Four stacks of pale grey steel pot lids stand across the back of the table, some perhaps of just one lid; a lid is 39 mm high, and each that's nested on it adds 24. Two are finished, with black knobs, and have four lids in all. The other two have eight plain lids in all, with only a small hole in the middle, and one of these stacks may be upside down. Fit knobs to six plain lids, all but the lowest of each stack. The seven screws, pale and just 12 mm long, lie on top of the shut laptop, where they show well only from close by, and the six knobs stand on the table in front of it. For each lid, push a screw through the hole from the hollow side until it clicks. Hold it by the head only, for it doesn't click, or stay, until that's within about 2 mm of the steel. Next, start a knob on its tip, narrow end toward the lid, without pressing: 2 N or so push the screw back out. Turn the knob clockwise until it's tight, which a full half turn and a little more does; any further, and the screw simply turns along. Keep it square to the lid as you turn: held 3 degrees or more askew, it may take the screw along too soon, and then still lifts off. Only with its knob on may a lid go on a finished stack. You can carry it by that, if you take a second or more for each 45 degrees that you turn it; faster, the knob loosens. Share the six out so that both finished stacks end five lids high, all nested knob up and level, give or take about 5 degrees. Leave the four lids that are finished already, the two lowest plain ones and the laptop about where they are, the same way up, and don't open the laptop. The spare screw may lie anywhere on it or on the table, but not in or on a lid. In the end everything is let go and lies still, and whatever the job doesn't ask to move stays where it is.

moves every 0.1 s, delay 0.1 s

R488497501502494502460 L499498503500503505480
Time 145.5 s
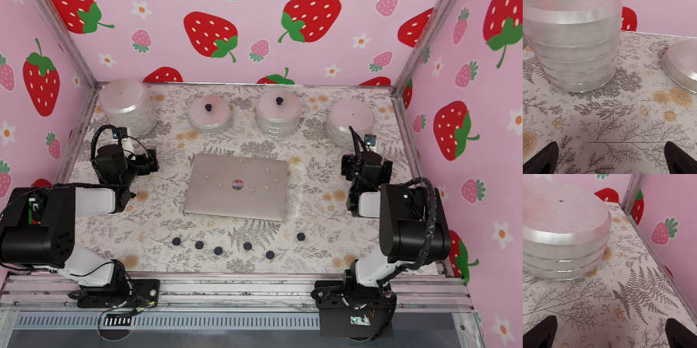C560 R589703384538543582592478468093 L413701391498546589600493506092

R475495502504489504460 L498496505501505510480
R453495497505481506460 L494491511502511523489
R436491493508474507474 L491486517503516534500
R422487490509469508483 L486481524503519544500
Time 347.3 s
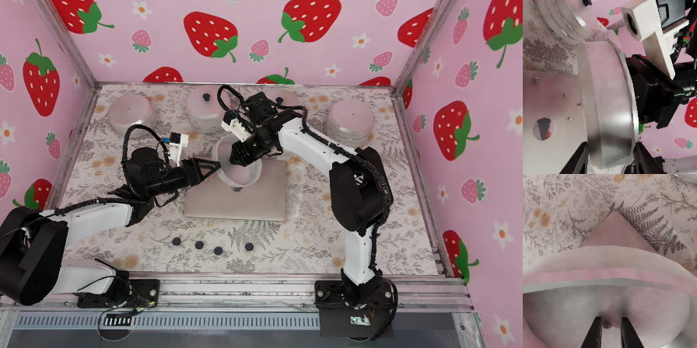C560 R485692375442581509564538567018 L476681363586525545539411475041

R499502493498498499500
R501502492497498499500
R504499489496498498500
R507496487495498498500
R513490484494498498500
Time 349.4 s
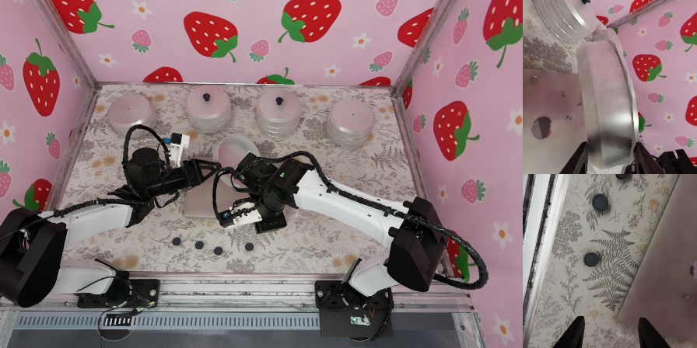C560 R501693325478598502466490594047 L476680362586525545539412474041

R481559491511465486500 L501497500
R493541494505476489500 L501498500
R504527493500485490500
R510513495499491493500
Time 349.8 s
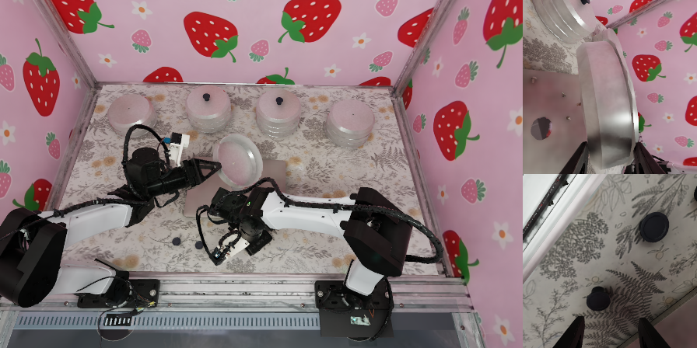C560 R495711320489599504436490576047 L476680362586525545539412474041

R511506496499495493500
R511505496499496493500
R510504496499497494500
R510503497499497494500
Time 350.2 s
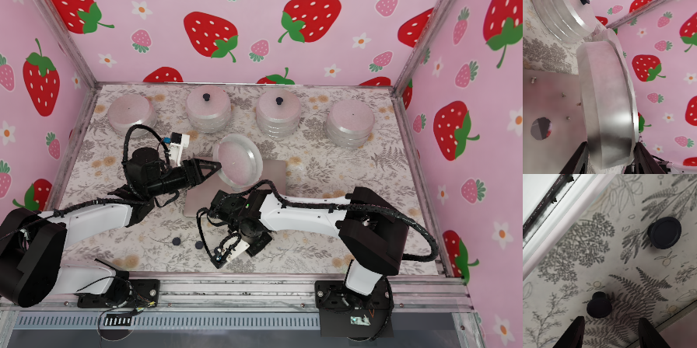C560 R495713320489599504433490573047 L476680362586525545539412473041

R511504497499498493500
R510503497499498494500
R508502497499499495500
R505500498499499497500
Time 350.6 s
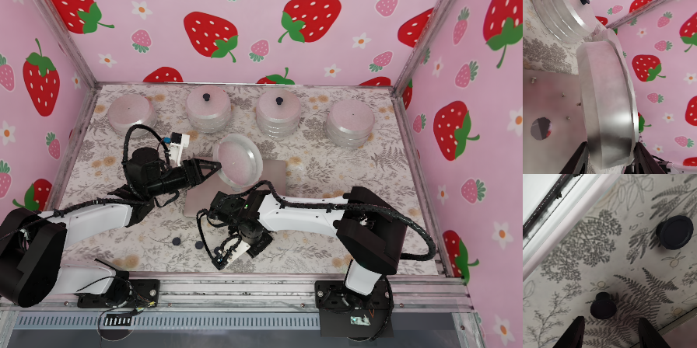C560 R496713319492600504431492572047 L476680362586525545539412473041

R503499500
hold
R499498501
R498498502
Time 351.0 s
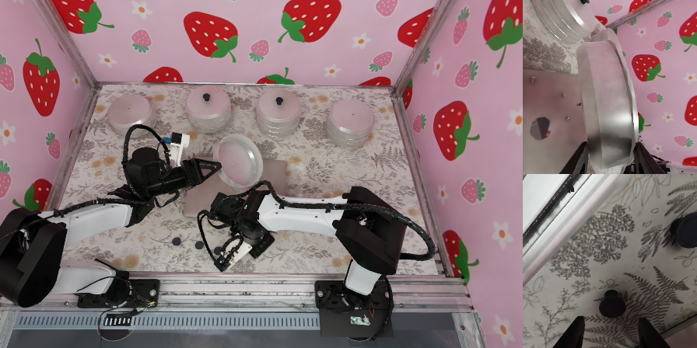C560 R498714319495600502430495571047 L477680362586525544539412473041

R497498502
R497498502
R498499501
hold
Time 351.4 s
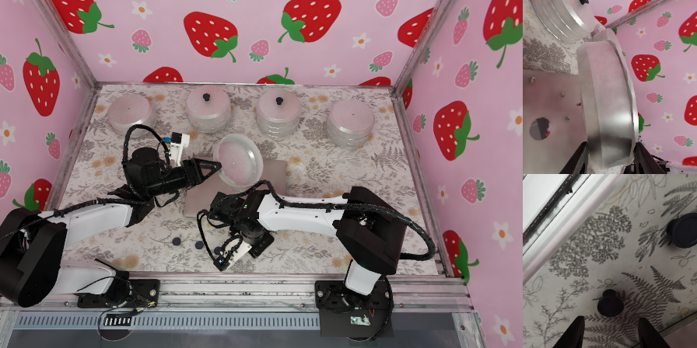C560 R497713319494600503430494571047 L477680362586524544539412473041

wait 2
R499504499499500499500
R499508498499500497500
R499513498498499495500
R499515498498499495500
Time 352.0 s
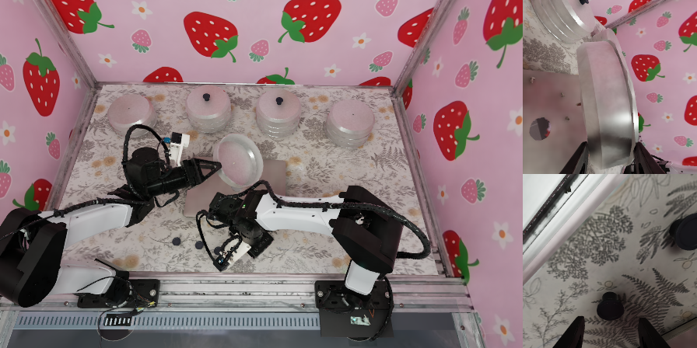C560 R497715319496600502430496571047 L477680362586524544539412473041

R499512498498500496500
R499508498499500497500
R498503499
R498500499
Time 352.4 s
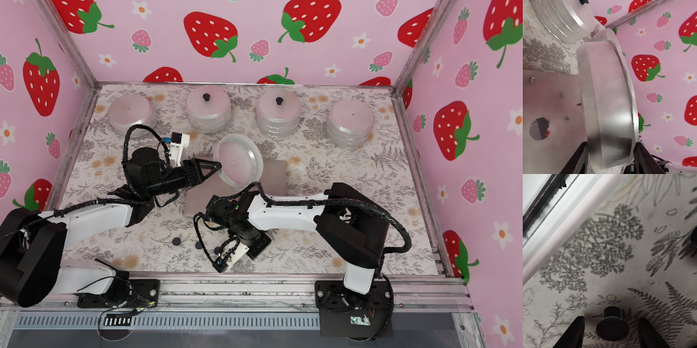C560 R497719319501600500430501571047 L477680362586524544539412473041

hold
hold
hold
hold
hold
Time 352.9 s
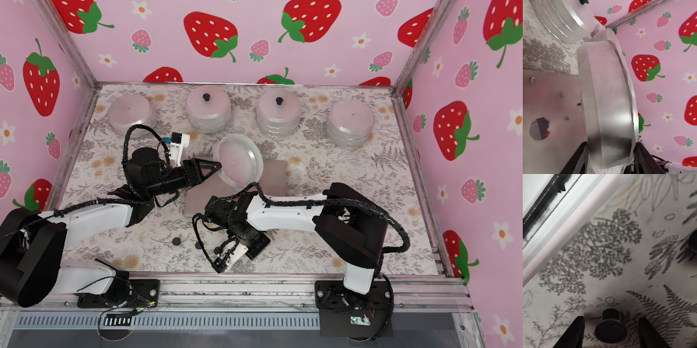C560 R496719318501600500429501571047 L477680362586524544539412473041

hold
R501500500500500500468
R501500500500500500468
R501500500500500500483 L499501502502499501490
R501500500500500500494 L498502503503498502490
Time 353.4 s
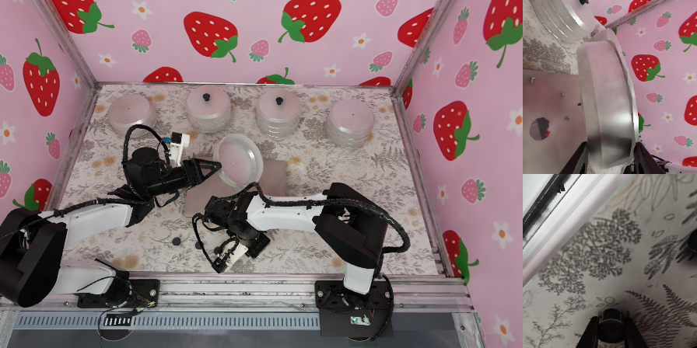C560 R496719318501600500430501571023 L477680362586524544539412473041

R501500500500500500493 L498503504511499507490
R501500500500500500493 L499504504518499513490
L500505503529501520490
R501500500500500500504 L502506501536503525490
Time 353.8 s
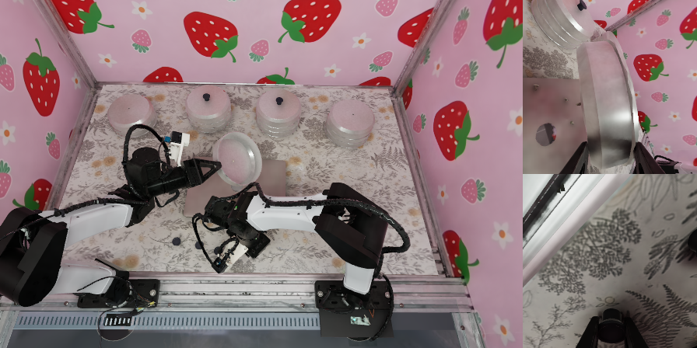C560 R496719318501600500430501571023 L477680363585525547543417465041

L503507500541505529490
R501500500500500500490 L502508500544505531490
R501499500 L501509499545506532490
R501498500500500500504 L500510498545506533490
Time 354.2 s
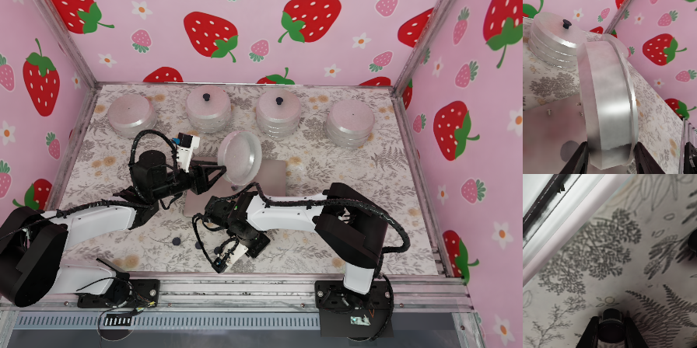C560 R496719318501600500430501571023 L479680362583526550556448435041

R502490499500500502500 L499512497544506535490
R504482498501500503500 L499514497543506535490
R510466498501499505490 L499513497543506536490
R517453497501498506490 L499514497543506536490
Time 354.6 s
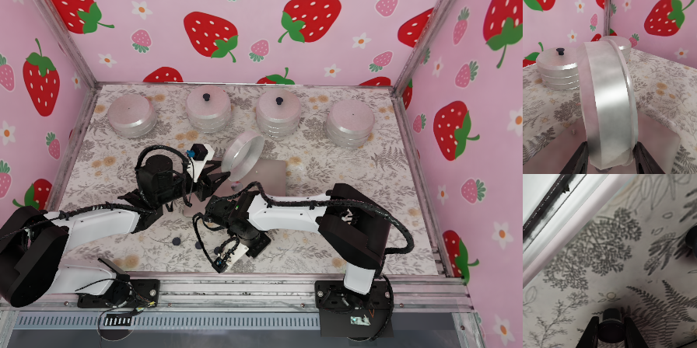C560 R497716318500600500430500571023 L482682361580527554556498417041

R529441499500496505504 L499514497542507537490
R538435502499494504500 L499514498542507537490
R537431514499491504500 L498514498541507538490
R532429522500488506490 L499515498540507538490
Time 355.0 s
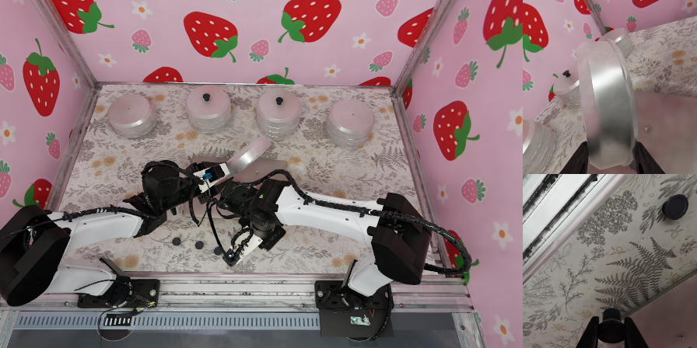C560 R505698320493600504429492570023 L484683360577527558541548422041

R521436537502485507490 L498516497540507538490
R514444547504483507504 L498516497539507539490
R497457564509482508500 L498516497539507539490
R483469578513481508500 L498514497539507539490
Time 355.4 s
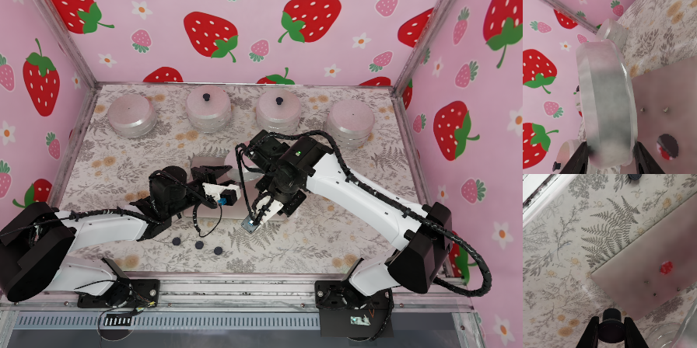C560 R512676335484598510426481565023 L486686358574529561511584447041

R474490577512482505490 L498514497537507538490
R470502574512484504490 L497515496535507537490
R472513554510487504504 L497515494527508531490
R475519539508490504500 L498517492520508525490
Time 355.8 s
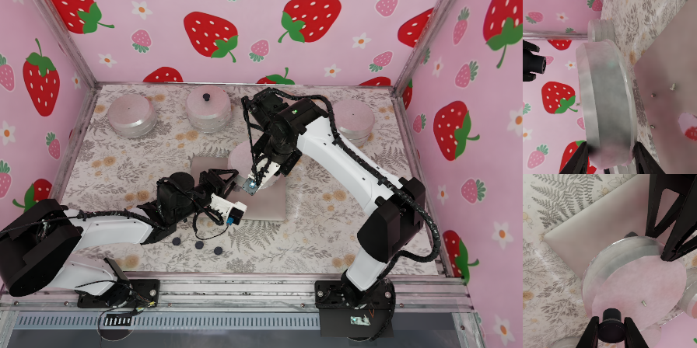C560 R507674359481597517419475553023 L488688357571530564477595481041

R482518523505493503500 L496515494512505517490
R487519514503496503490 L495515495506502511490
R494519505500497501504 L494512496502500507490
R498516500498498500500 L494511497500499505490
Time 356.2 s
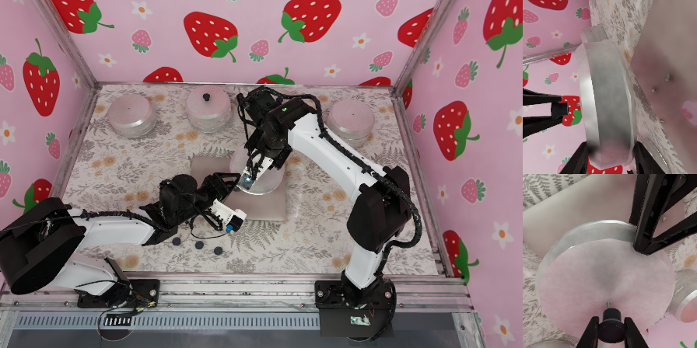C560 R504679365479596520417472548023 L489689356571531563463593497041

R497509501 L494511496499499504490
R496506502499498501490 L494511497499498503490
R496506502 L494510497499498502490
R496506502499498501504 L496507498
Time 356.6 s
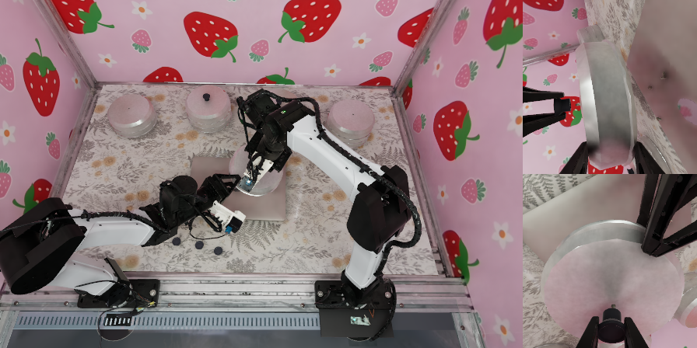C560 R504681364480596519416473548023 L488691356570532563460592497041

R496505502 L498502500
R496505502
R497504502499499501490
R497502502
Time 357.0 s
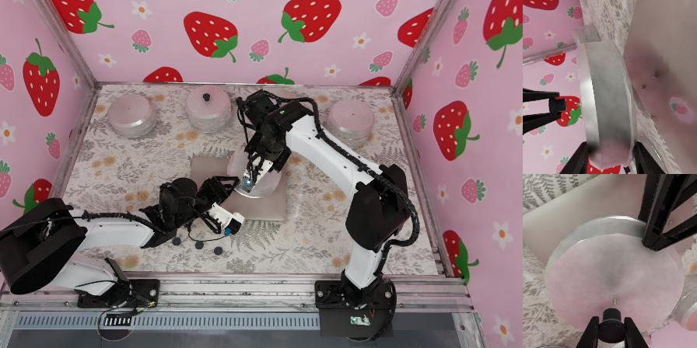C560 R504682364480596517416474547023 L488692355569533564459591497041

R498500502501500501504
hold
hold
R501500500500500500490
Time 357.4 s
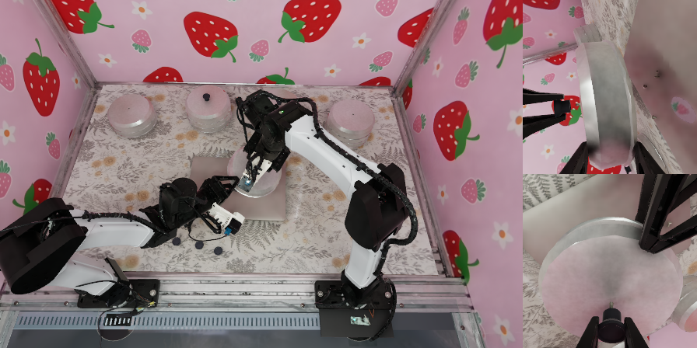C560 R503682365479596518416473546023 L488692355569533564460591497041

hold
R501500499500500500504
hold
hold
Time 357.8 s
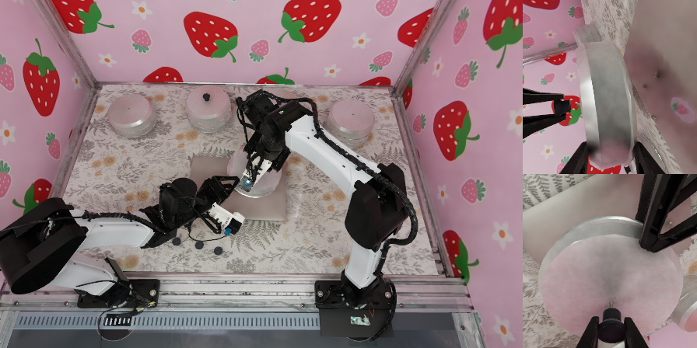C560 R503683365479596518416473547023 L488692355569533564460591497041

R500498500500500500490
hold
R500499500500500500504
R500499501
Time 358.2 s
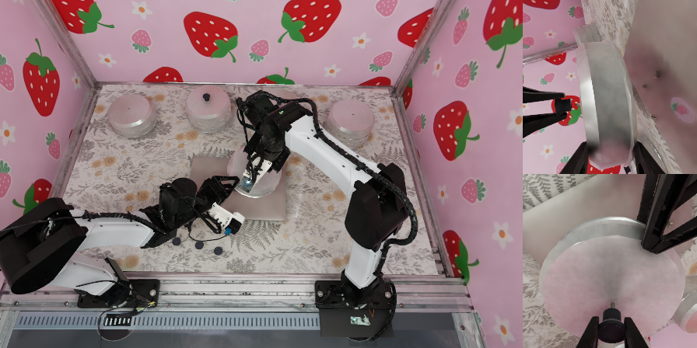C560 R503683365479596517416473547023 L488692355569533564460592497041

R500500501
R500501502500501500490
R500502502
R500502502500501500504
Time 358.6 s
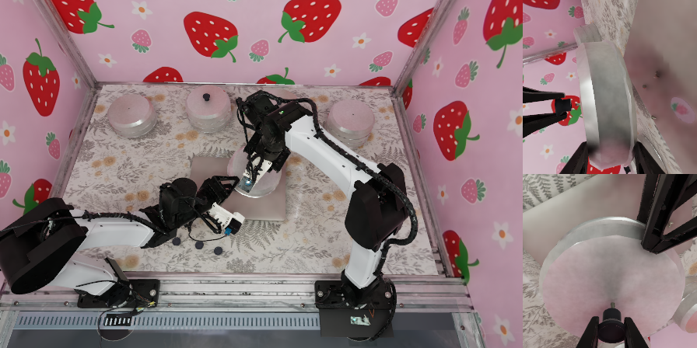C560 R503683365479596517416473547023 L488692355569533564460592497041

R500504502
R499505502499500499500
R499505502499500499490
R499506502
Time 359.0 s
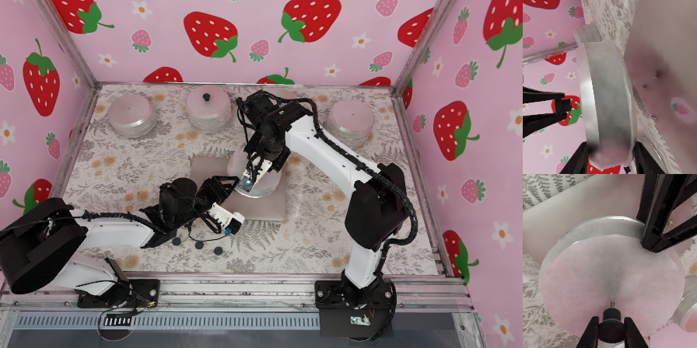C560 R503683365479596517416473547023 L488692355569533564460592497041

R499505502499500499504
R499504502
R499503502
R500503502499500499490
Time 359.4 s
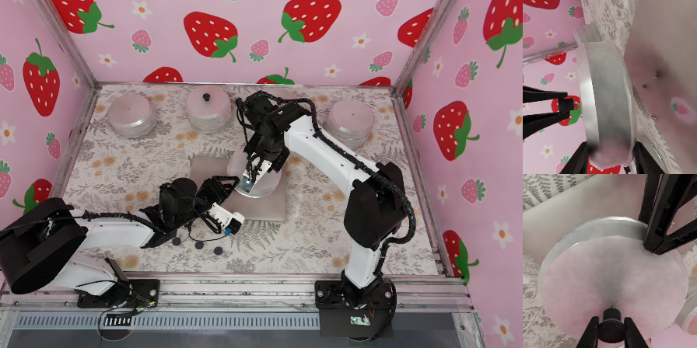C560 R503684365480596517416474547023 L488692355569533564460592497041

R499503502499500499504
R499502502
hold
R501499500500501500490
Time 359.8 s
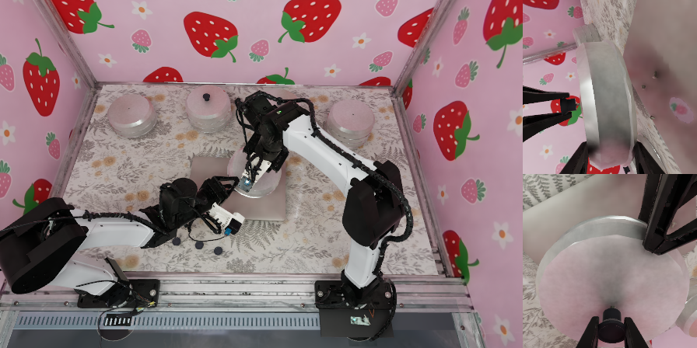C560 R503684366480597516415474547023 L488692355569533564460591496041

R501499500
R501499500500501500504
hold
hold
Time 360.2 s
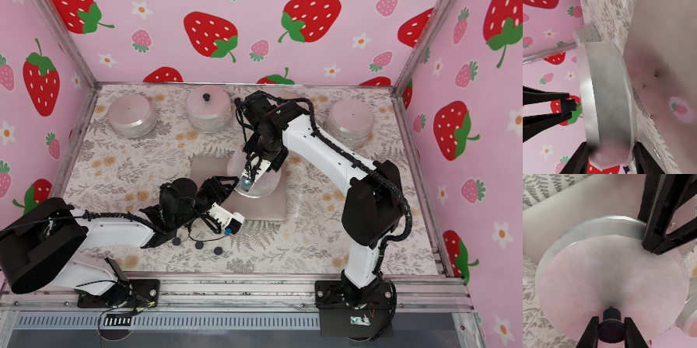C560 R503685366480597516415474547023 L487692355569533564460591496041

hold
R501499500501500500490
hold
R501499500501500500504
hold
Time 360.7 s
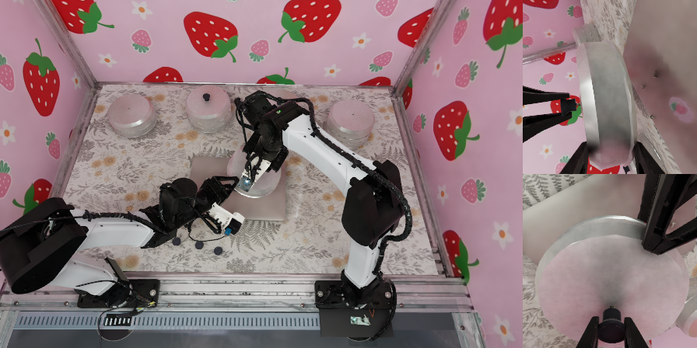C560 R503685366480597516415474547023 L487692355569533564460591496041

hold
R501500499500500500490
R501500499500500500504
hold
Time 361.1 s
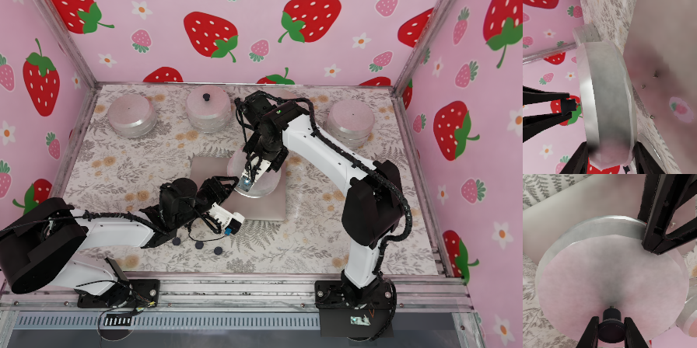C560 R503685366480597516415474547023 L487692355569533564460591496041

hold
R501500499500500500490
hold
R501500500500500500504
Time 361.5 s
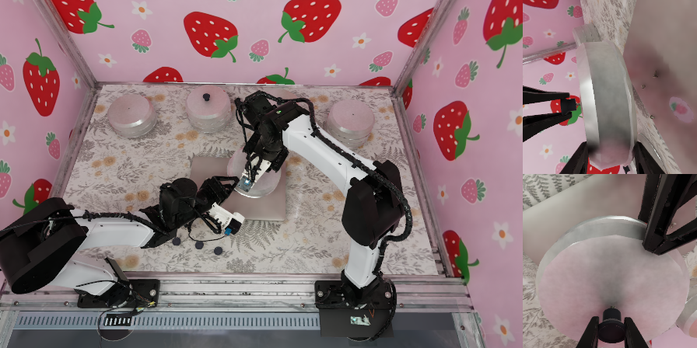C560 R503685366480597516415474547023 L487692355569533564460591496041

R501501501
R500502501
R500502501
R500502501500500500490 L500498500
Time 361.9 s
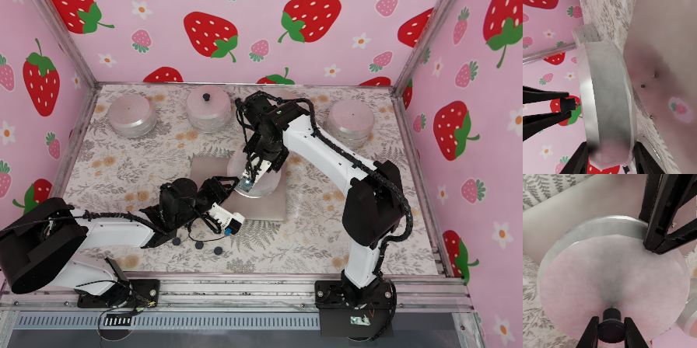C560 R503685365480597516416475547023 L487692355569533564459591496041

L500498500
R499501501500500500504 L500498500
L501497500
L501497500
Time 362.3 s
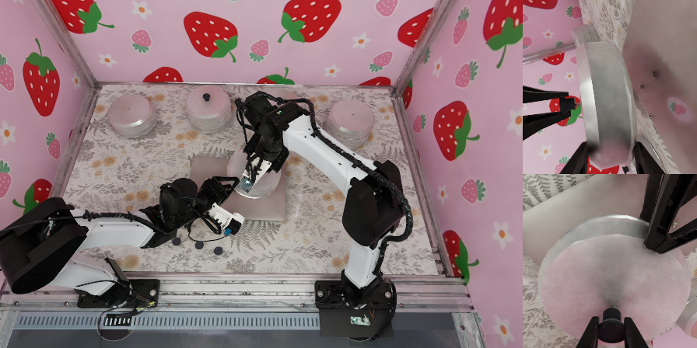C560 R503685365480597516416475547023 L487693355569534564459591496041

L501497500
R499500501500500500490 L501497500
R499500501500500500504 L501497500
L501497500
L500497500
